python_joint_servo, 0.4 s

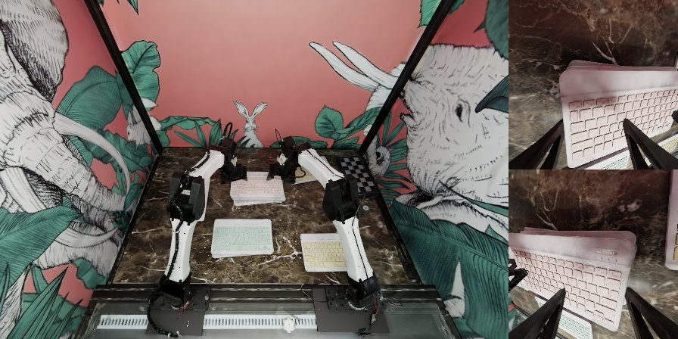R joints 23 140 128 -64 -18 25, 472 -54 69, 9 37 -93, 0 -93 -37, 80. L joints -14 132 112 -57 14 -21, 473 127 63, 16 -31 -94, 4 -95 32, 78. Camera -132 60 869, 64 -1 -77, 0 -100 1
right.servo_j([0.408, 2.446, 2.240, -1.124, -0.315, 0.430])
right.gripper.move(0.080)
left.servo_j([-0.247, 2.304, 1.962, -0.990, 0.246, -0.364])
left.gripper.move(0.078)

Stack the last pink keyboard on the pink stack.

right.servo_j([0.404, 2.443, 2.183, -1.048, -0.337, 0.420])
left.servo_j([-0.256, 2.296, 1.898, -0.909, 0.295, -0.348])
left.gripper.move(0.077)
